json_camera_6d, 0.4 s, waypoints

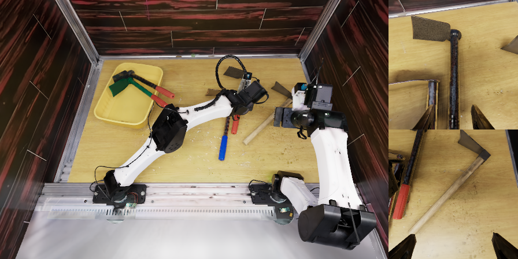R 346 -44 757, 6 -10 99, 100 6 -5, 89. L 209 -144 917, 21 -35 91, 97 22 -14, 45. Camera 829, -2 -48 -88
{"right": {"position": [0.346, -0.044, 0.757], "rotation": [0.057, -0.993, -0.106, 0.996, 0.064, -0.055], "gripper": 0.089}, "left": {"position": [0.209, -0.144, 0.917], "rotation": [0.155, -0.912, -0.381, 0.966, 0.221, -0.135], "gripper": 0.045}}

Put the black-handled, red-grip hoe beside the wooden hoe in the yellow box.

{"right": {"position": [0.346, -0.043, 0.757], "rotation": [0.063, -0.993, -0.098, 0.996, 0.069, -0.059], "gripper": 0.089}, "left": {"position": [0.216, -0.140, 0.931], "rotation": [0.157, -0.910, -0.385, 0.966, 0.222, -0.131], "gripper": 0.045}}
